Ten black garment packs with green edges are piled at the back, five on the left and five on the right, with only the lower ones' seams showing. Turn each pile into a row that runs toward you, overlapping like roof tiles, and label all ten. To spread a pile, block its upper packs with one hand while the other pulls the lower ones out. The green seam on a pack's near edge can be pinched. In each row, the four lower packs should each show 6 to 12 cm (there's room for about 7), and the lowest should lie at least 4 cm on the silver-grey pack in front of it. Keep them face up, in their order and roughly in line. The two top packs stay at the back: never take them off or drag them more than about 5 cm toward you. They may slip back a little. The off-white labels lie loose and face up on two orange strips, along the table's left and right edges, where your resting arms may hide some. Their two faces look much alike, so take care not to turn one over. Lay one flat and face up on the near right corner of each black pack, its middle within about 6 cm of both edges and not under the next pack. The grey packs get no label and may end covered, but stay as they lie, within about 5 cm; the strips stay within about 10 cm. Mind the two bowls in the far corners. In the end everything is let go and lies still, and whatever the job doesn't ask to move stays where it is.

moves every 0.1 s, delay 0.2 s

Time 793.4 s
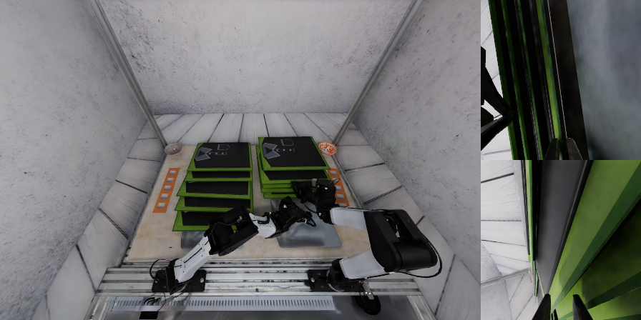C549 R567678365457542580518590462022 L561691350537535586489593466005

R524503508500515493500
R516502504500510496500
R509502502500506497500
R505501501500503499500
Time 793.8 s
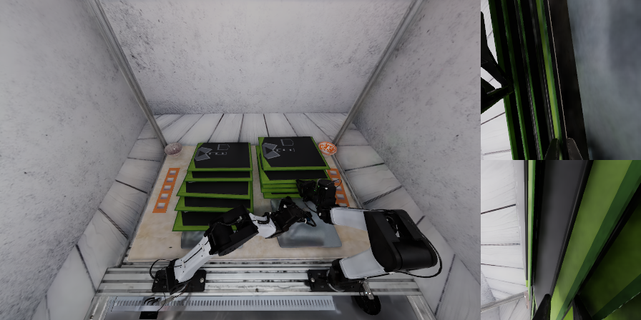C549 R575679367474544586519589459022 L561691350537535586489593466005

R503501501
R502501501
R502501500
hold
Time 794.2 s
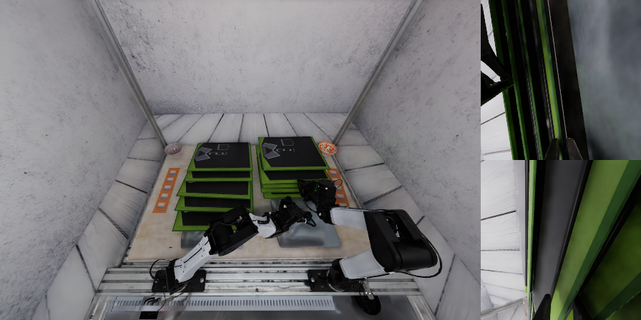C549 R575679368476544586519589459022 L561691350537535586489593466005

hold
hold
hold
hold
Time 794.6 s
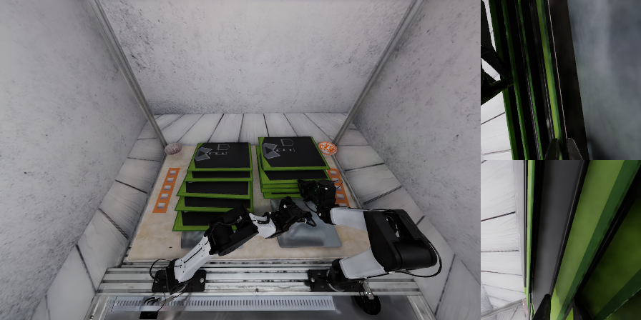C549 R576679368477545586519589459022 L561691350537535586489593466005

R500500500500501500478
R500500500500500500478
R499499501500500500492
R499499501500500499494
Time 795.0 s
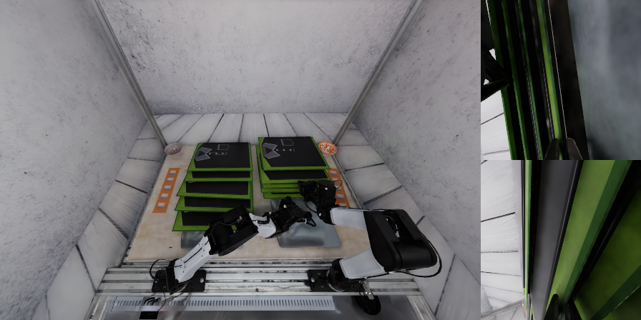C549 R576679367477545586518589459008 L561691350537535586489593466005

R499499501500499498494
R500499501500499498494
R501495501498501501494
R501491500496502503494
R501487500494503506494
R502484499493503508494
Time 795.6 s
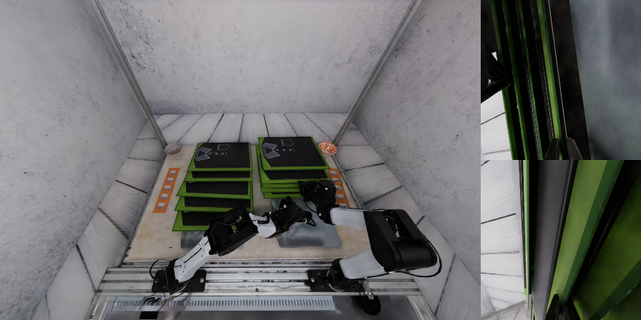C549 R576679368477545586516589457007 L561690350537535586490594466005

R502487499495503507494 L500501496
R501492499496502505494 L500501493
R501495499497501503495 L500501485
R501496499497501503495 L501501477499500500496
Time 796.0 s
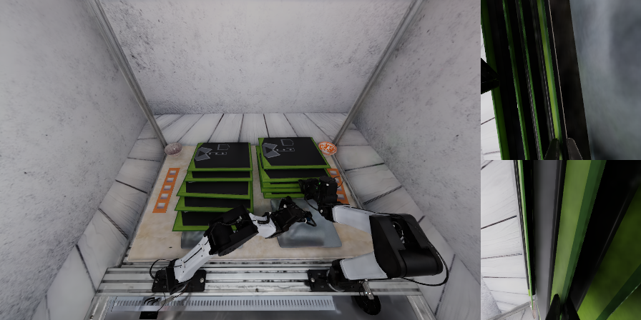C549 R576676368477548585511588453006 L561690350537535586490594466005

R501497499497501502495 L500503470
R500497499497500502495 L501507465
R500497500 L501512462497501502496
R500498501 L500514463497501502496
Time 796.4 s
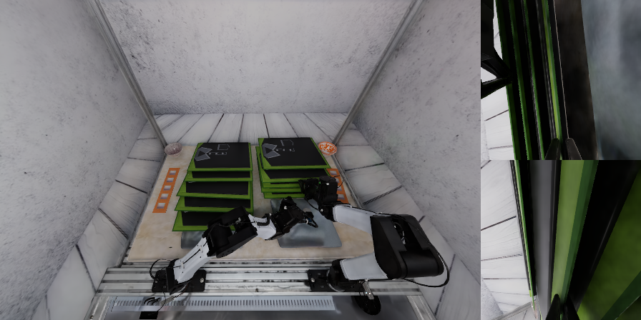C549 R576676368476549584510587452006 L561687348537532587492594468004

R500499501 L499515467496501503497
R500498501499500500495 L499516472496501503497
R500498501 L499517479496501503497
L498518483496501504497
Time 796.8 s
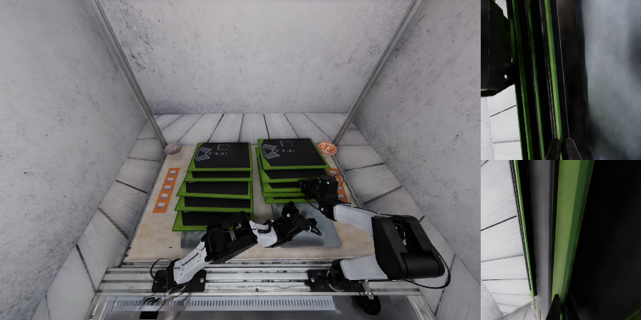C549 R577676367476551583509586450006 L562686340537531588494595469004

L498518485495501504497
L497518486495501504497
L498518486495502504497
L497519486496502504497
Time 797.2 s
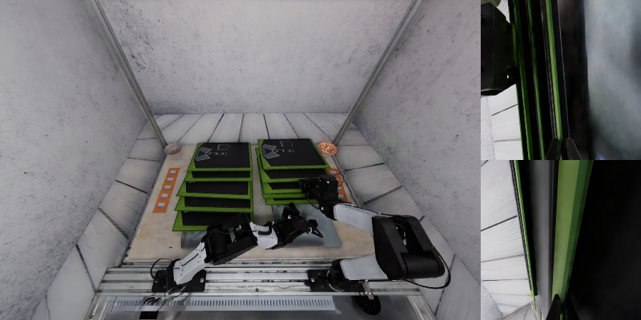C549 R577676368476551583509586450006 L562685339537531588494595469003

L497519487496501504497
L498519490496501505497
L498518494496501505497
L497517497496501505497
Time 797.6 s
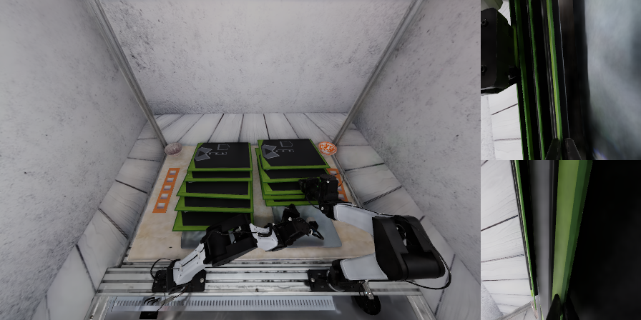C549 R577676368476551583509586449005 L562685337537531588495595469003

L497516498497501505497
L497515498497501504497
L497514499497501504497
L498512499498501504497
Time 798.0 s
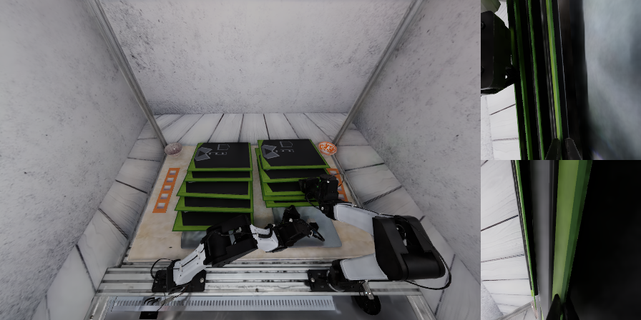C549 R577676368476551583509586449005 L562686336537531587495595468003

L498512499498501504497
L498510499499501503497
L498509500499501503497
L499508500499501503497
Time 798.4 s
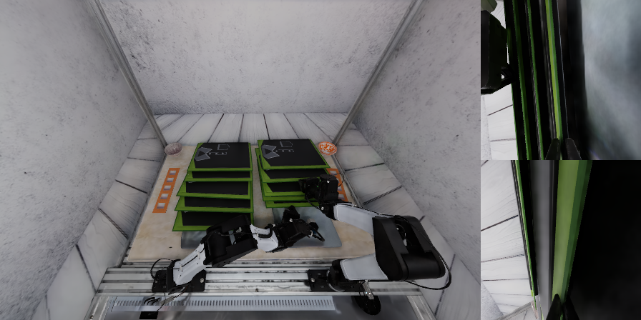C549 R577676368476551583509586449005 L562687336537533587495594467004

L499508500499501503497
L499508500499501503497
L499507500
L499506500
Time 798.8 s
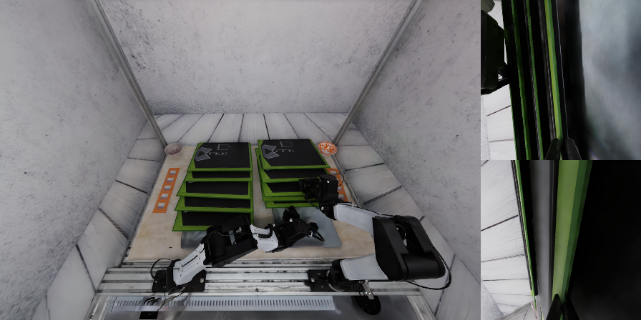C549 R577676368476551583509586450005 L562687336537533587494594466004

L499506500
L499505500
L499504500
L499502501
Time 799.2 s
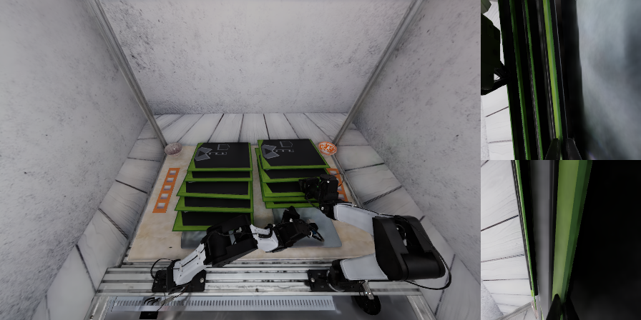C549 R577676368476551583509586450005 L562688335537534586493594466004

hold
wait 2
R499505497495499498517
R499509494491498496517
R500501485486498495514
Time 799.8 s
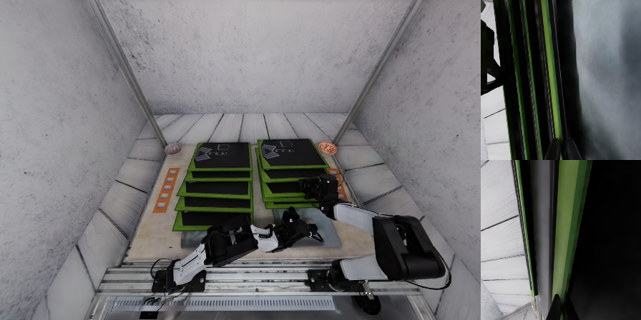C549 R577676368476551583510586449007 L562689335537535586492594466004

R500488478484498496500 L500498501
R493481467493490501500 L500497502
R486483457501481507500 L500496502
R477498449507471512500 L500495502
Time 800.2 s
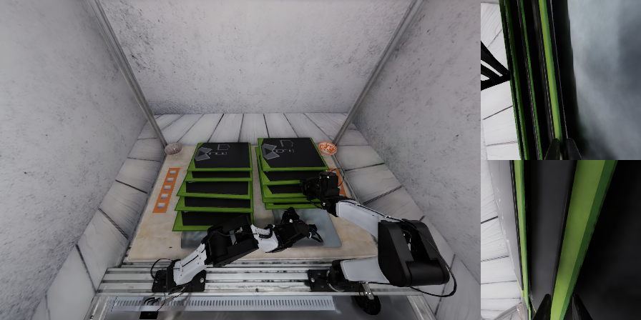C549 R578675364478561576517579441021 L562690335538535586491593465004

R471508447511464516500 L500496502
R468504459512466516500 L500496502
R469492472514470515500 L500496502
R475481486513479511500 L500496502
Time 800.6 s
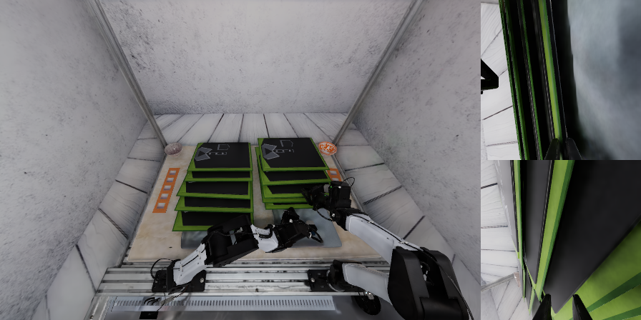C549 R574677348455555570524583450021 L562690335538536586491593465004

R483482493510486508500 L500496502
R488487495506492506500 L500496502
R492491495504495506500 L500496502
R494493496502497505500 L500496501
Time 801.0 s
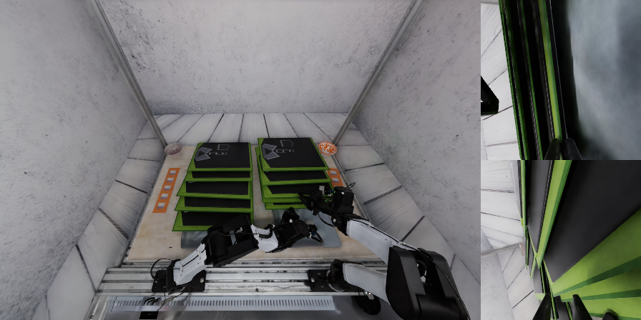C549 R570674346442546567526588461021 L562690335538536586491593465004

R494495496502497505500 L500496501
R495495497501498504500 L500497501
R497497498500499504500 L500497501
R499498499 L500497501
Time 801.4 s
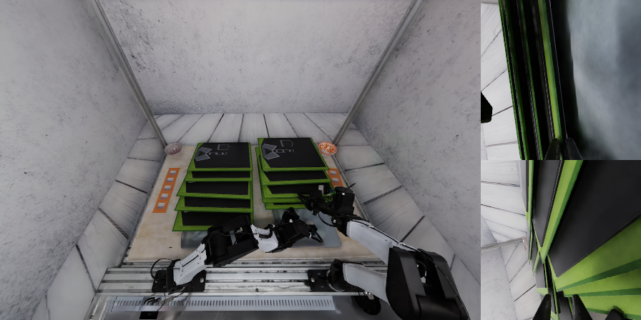C549 R568673345439543566525590465021 L562690335538536586490593465004

L499497501
L500497501
L500497501
L500497501
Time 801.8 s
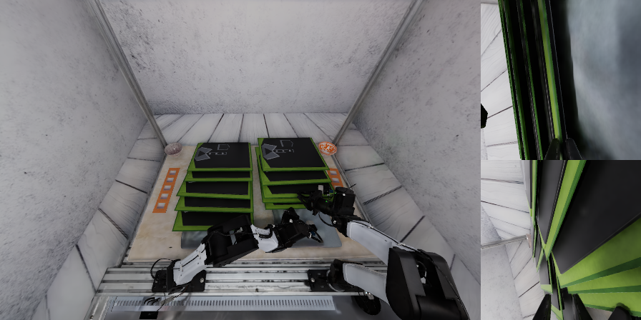C549 R568672345437541566523591465021 L562690335537536586490593465004

L500497501
L500497501
L500497501
L500497501
L500497501
L500498501
L500498501
L500498501
L500498501
L500498501
L500498501
L500498501
R499507500 L500498501
R499513499 L500498501
R499520499 L500498500
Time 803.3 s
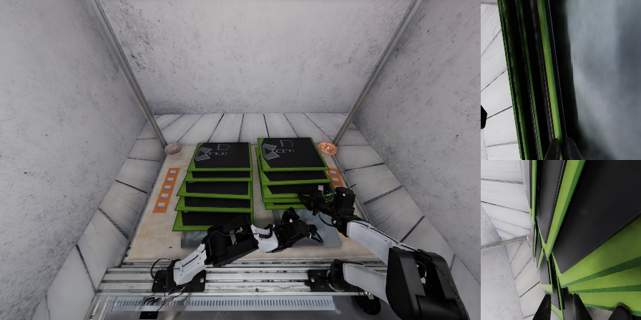C549 R568672345437541566522591465021 L562690335537536585490593465004

R499522501 L500498500
R499516504 L500498500
R500509506503500499500 L500498500
R500500507504500499500 L500498500
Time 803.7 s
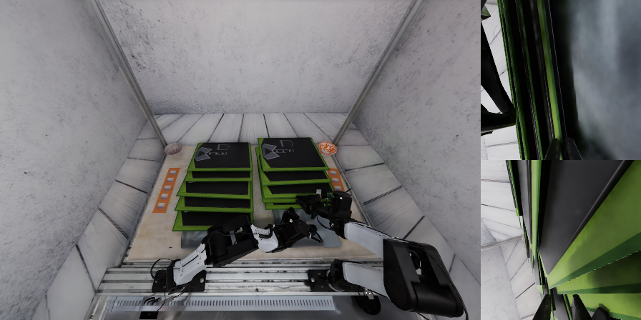C549 R567680343437544564522589461021 L562690335537536585490593465004

R500498506504500499500 L500498500
R499499504
R499501503 L500498501
R499502502
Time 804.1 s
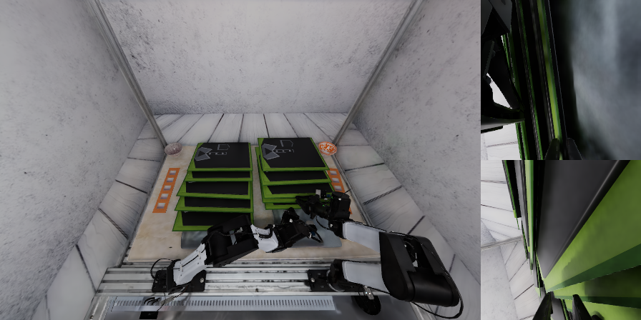C549 R568680344437542565523590464021 L562690335537536585490593465005

R500502501
L501498500
L501498500
hold
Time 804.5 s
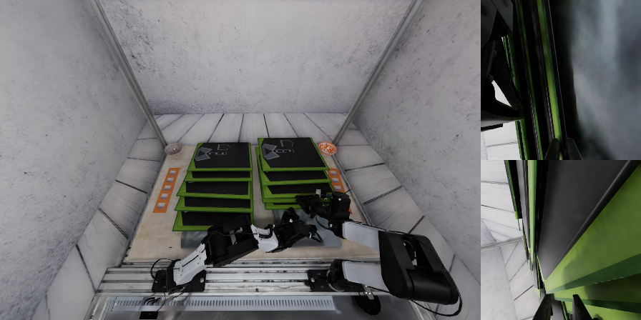C549 R568680345437542566523591464021 L562690335537536585490593465005

hold
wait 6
R504502503500502498500
R508503506500505497500
R511504509501507495500
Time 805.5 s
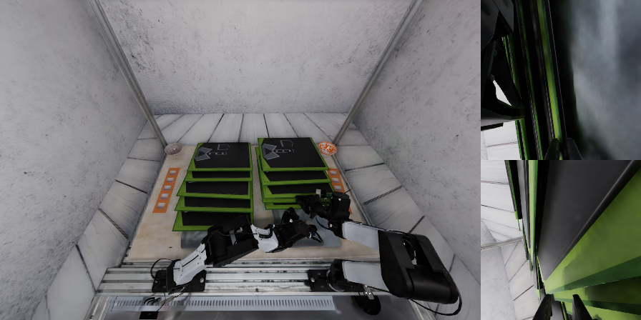C549 R568680345438542566523591465021 L562690335537536585490593465005

R513503510501509494500
R512502509501508495500
R510500508501507496500
R506499505501504497500
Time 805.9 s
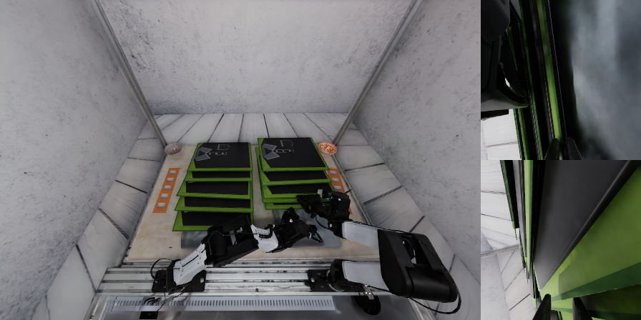C549 R571682347444544570525590463021 L562690335537536585490593465005

R504498504501502499500
R502497503
R501497502
R500497502
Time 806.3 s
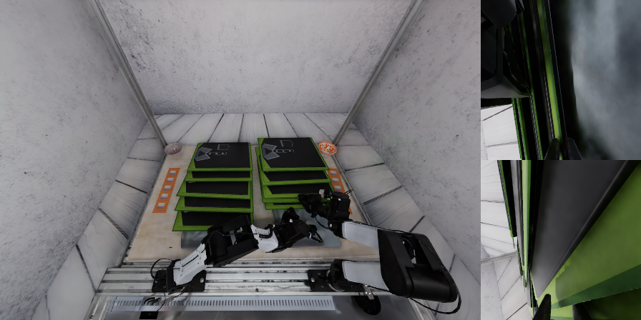C549 R572682348448546572526589462021 L562690335537536585490593465005

R500497502
R500497502
R500497502
R500497502
R500497502
R500497502
R500497502
R500497502
R500497502
R500497502
R500498501
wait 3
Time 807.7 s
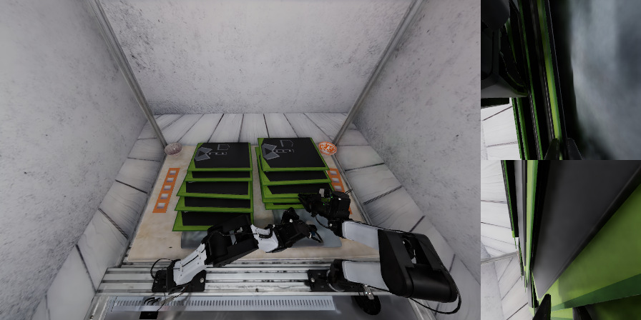C549 R572682348448545572526589463021 L562690335537536585490593465005

R500500500500501500479
R500500500500501500479
R501499501501501500492
R500499500502499498493
R500499500502499498493
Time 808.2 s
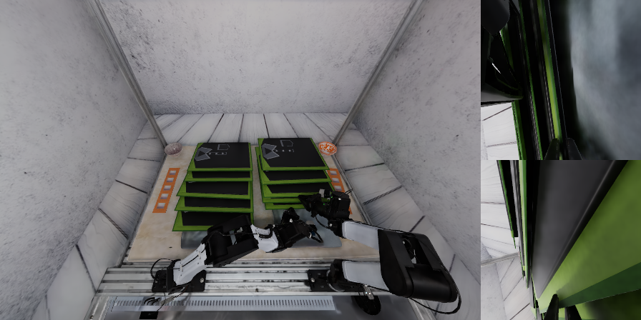C549 R572682348448545572524589461008 L562690335537536585490593465005

R500499500502499498493
R501495500500500499493
R502491500498500501493
R502488500496501503493
R502486500494501504493
R501489500494501503493 L500499497
